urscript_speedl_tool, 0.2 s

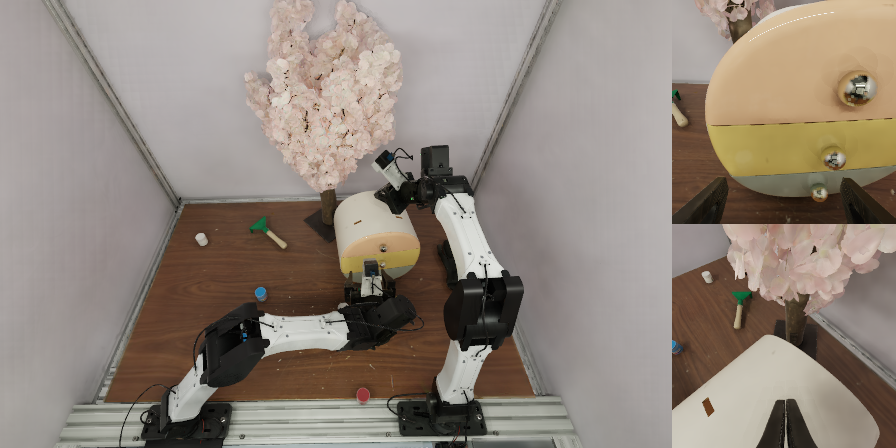R 100 594 598, -64 56 52, 63 0 78, 0. L 64 730 431, -4 24 97, 100 -1 5, 81. Camera 890, -2 77 64, 100 3 0

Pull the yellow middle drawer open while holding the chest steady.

speedl(in_tool([0.005, -0.002, -0.002, 0.02, 0.01, 0.00]), a=5) # right
rq_move(255) # right
speedl(in_tool([-0.021, 0.067, 0.002, 0.02, 0.03, -0.01]), a=5) # left
rq_move(36) # left
